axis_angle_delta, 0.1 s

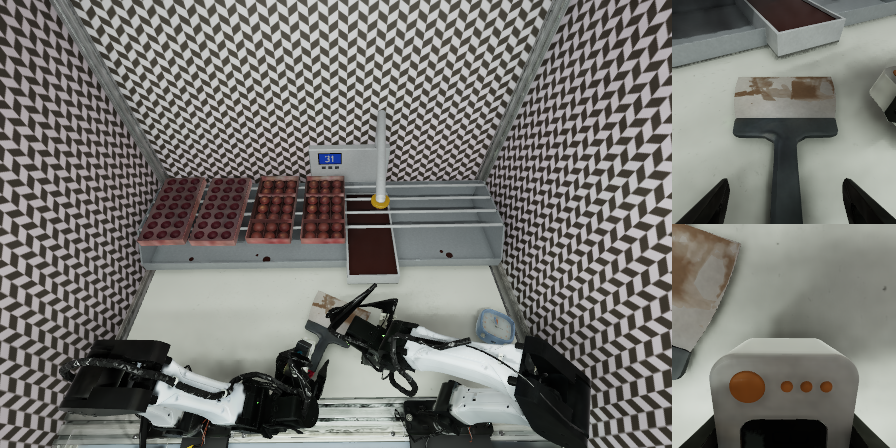R 141 -163 45, 30 -5 -95, -14 -99 1, 61. L 124 19 67, 79 -38 -47, -44 -90 0, 78. Camera -112 -53 879, 64 1 -77, -1 -100 -1

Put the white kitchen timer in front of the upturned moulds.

right position: 0.0 0.0 2.4; rotation: 0.33 -0.65 0.69 0.1; gripper: 4.2
left gripper: 7.8
